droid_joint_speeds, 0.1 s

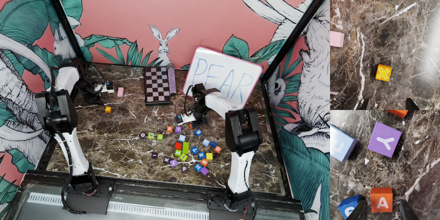R joints 22 118 85 -56 -11 -90, 349 -130 41, -4 19 -98, 93 37 3, 39. L joints 15 118 99 -70 20 88, 398 345 109, 8 -33 -94, -97 -26 1, 40. Camera -140 -20 920, 54 4 -84, 10 -100 2

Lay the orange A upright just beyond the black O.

[0.00, 0.01, 0.00, 0.01, 0.00, 0.00, 0.59, 0.00, 0.00, 0.00, 0.00, 0.00, 0.00, 0.57]
